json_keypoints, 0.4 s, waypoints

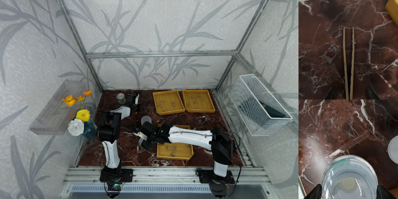R 179 124 107, 18 43 -88, 92 -39 0, 73. L 502 214 58, 68 -14 -72, -19 -98 0, 35. Camera -125 69 888, 64 4 -76, 2 -100 -3
{"right": {"points": [157.0, 72.2, 213.5, 135.9, 141.8, 107.2, 222.1, 105.6, 107.6]}, "left": {"points": [420.2, 230.5, 144.0, 496.9, 186.9, 58.2, 507.6, 240.8, 58.0]}}

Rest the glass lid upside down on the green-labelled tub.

{"right": {"points": [158.6, 74.6, 214.5, 127.8, 147.4, 108.0, 232.0, 103.7, 107.9]}, "left": {"points": [420.3, 230.4, 144.1, 497.1, 187.2, 58.3, 507.6, 240.5, 58.1]}}
